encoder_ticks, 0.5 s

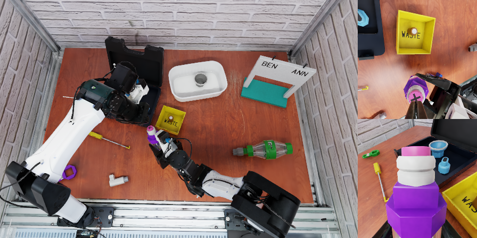R joints 57 100 34 45 10 12, 267 50 96, 64 67 -38, 68 -72 -14, 46. L joints -25 104 99 -73 21 -18, 321 84 197, 2 -41 -91, -18 -90 40, 0. Camera 67 -30 911, 34 0 -94, 2 -100 1
2700,3187,2431,2555,2165,2187,46,1764,3226,3176,1220,2287,1842,0

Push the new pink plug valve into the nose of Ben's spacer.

2699,3188,2431,2557,2167,2188,1,1744,3197,3082,1289,2282,1823,0
